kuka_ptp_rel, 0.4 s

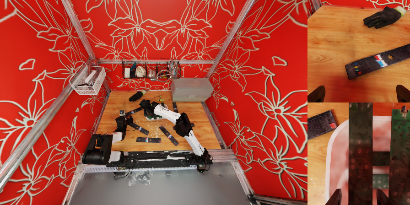R joints 51 138 125 -58 16 39, 387 86 74, 42 7 -90, 14 -99 -1, 45. L joints -3 80 16 37 -10 -6, 352 308 72, 88 11 -45, 13 -99 2, 93. Camera -106 68 851, 63 -3 -78, -3 -100 2

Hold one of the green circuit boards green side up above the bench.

R: PTP_REL {A1 0.00, A2 -0.03, A3 -0.11, A4 0.07, A5 0.02, A6 -0.01}
R: GRIP(44.1)
